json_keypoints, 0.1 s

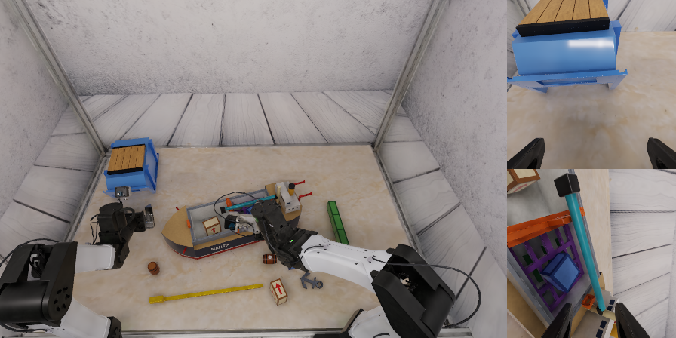R 338 -73 147, 84 22 -50, 53 -10 84, 42. L 393 335 78, 88 12 -45, 10 -99 -6, 92. Camera -136 -49 865, 66 -1 -75, -2 -100 -1
{"right": {"points": [237.0, -99.7, 206.8, 321.1, -70.1, 120.6, 354.1, -76.1, 173.4]}, "left": {"points": [287.2, 320.7, 132.3, 398.7, 279.0, 74.3, 387.6, 390.3, 81.1]}}

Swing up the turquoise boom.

{"right": {"points": [236.3, -84.4, 209.7, 322.5, -58.3, 124.5, 353.2, -57.4, 178.6]}}
